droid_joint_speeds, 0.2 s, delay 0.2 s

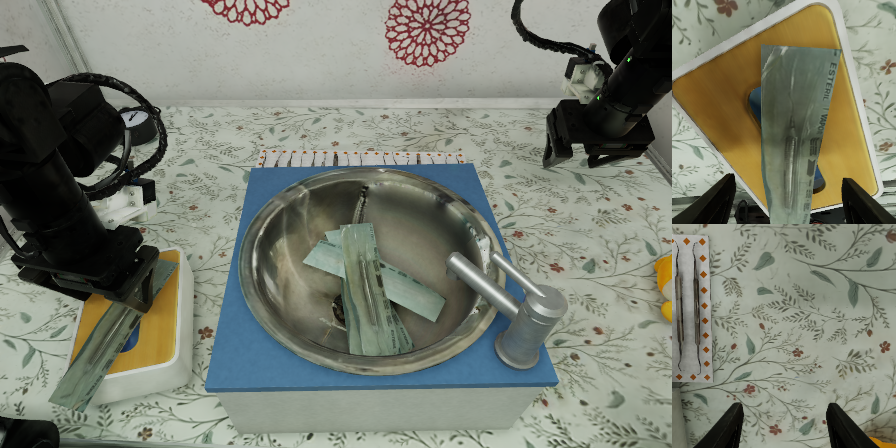R joints 0 105 85 -53 -1 0, 417 -308 120, 33 -1 -94, -1 -100 1, 59. L joints -7 74 52 -70 0 3, 189 280 98, -2 0 -100, -20 -98 0, 72. Camera -71 13 486, 70 3 -72, 3 -100 -2

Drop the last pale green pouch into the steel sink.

[0.00, 0.00, 0.00, 0.00, 0.00, 0.00, 0.35, 0.01, 0.03, -0.09, 0.11, 0.00, 0.01, 0.22]
